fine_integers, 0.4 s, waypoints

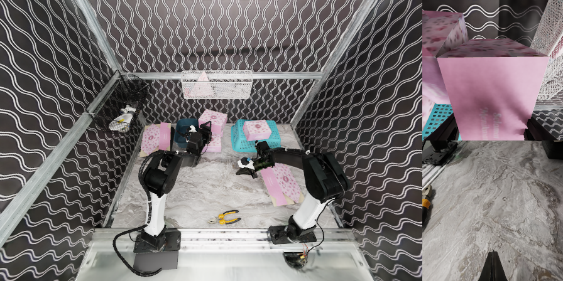R 283 -94 81, -12 86 -50, 99 14 -1, 0. L 540 50 187, 91 -43 0, 0 1 100, 69. Camera -60 72 799, 63 -3 -78, -5 -100 0
28324,-9401,8078,-14597,-16642,-8322,0,54013,4998,18684,13812,8819,8769,6925

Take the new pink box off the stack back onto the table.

28322,-9401,8079,-14597,-16642,-8322,0,54012,4997,17650,13785,8795,8787,6808
